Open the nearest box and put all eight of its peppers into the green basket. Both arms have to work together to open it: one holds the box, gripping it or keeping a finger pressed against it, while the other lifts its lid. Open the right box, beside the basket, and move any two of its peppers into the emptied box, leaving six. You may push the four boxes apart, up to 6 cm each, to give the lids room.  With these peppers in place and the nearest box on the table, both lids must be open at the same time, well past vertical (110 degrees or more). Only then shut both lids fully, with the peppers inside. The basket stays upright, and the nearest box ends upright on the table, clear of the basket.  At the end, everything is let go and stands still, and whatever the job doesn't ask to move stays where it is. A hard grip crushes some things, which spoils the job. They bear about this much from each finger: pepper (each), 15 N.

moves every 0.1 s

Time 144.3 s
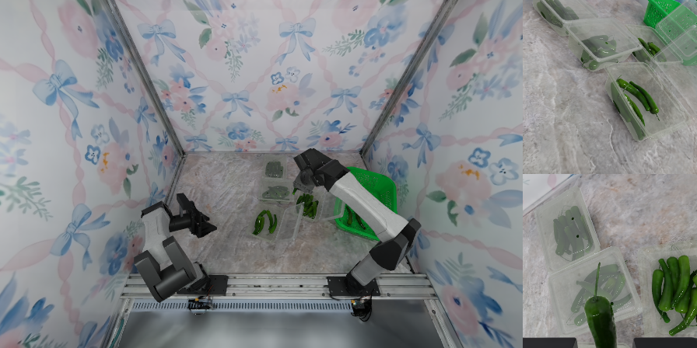C551 R538664370499579561585533458007 L444694340578543545561463429074

R538483520507498498500
R538485518505493496500
R538488515502488495500
R536486512501484495500
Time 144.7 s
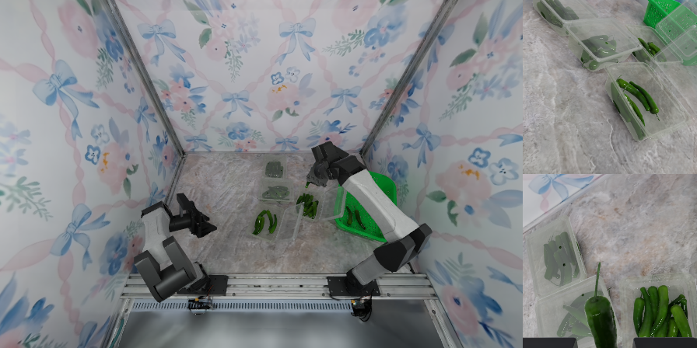C551 R552661376501578563587531461007 L444694340578543545561463429074

R535484511501482496500
R536486508500481495500
R537492505497480494500
R536498503496479493500
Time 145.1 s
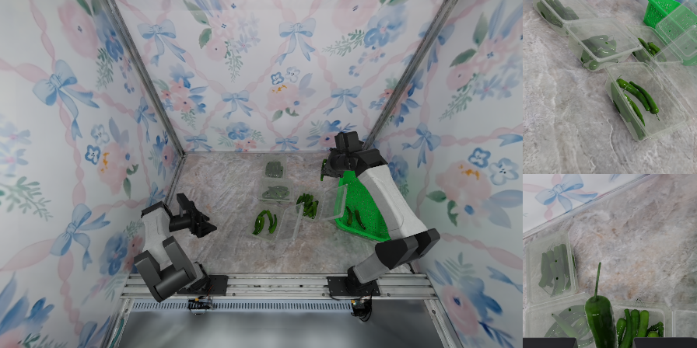C551 R566654380496576565592528473007 L444694340578543545561463429074

R536505503494479493500
R536512503493478492500
R536515503492479493500
R536516503493478493500
